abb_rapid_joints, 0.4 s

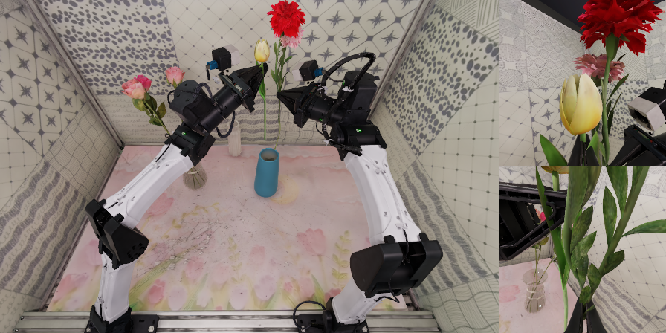R joints 4 99 109 -14 -49 -16, 468 -148 468, 60 80 -4, 78 -58 22, 5. L joints -37 123 134 17 18 -2, 460 -92 542, 50 -75 44, -80 -59 -10, 2. Camera -46 -60 800, 63 0 -77, 0 -100 1
T_ROB_R: MoveAbsJ [4.0,98.7,109.5,-14.0,-49.1,-16.3], vmax, fine, tool0;
T_ROB_R: g_MoveTo 5.4;
T_ROB_L: MoveAbsJ [-36.8,123.5,133.8,17.4,17.9,-2.0], vmax, fine, tool0;
T_ROB_L: g_MoveTo 2.4;

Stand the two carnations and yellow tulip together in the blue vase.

T_ROB_R: MoveAbsJ [5.7,99.2,107.3,-8.3,-49.7,-16.8], vmax, fine, tool0;
T_ROB_R: g_MoveTo 0.0;
T_ROB_L: MoveAbsJ [-37.6,125.4,134.7,18.3,17.9,-2.2], vmax, fine, tool0;
T_ROB_L: g_MoveTo 0.0;
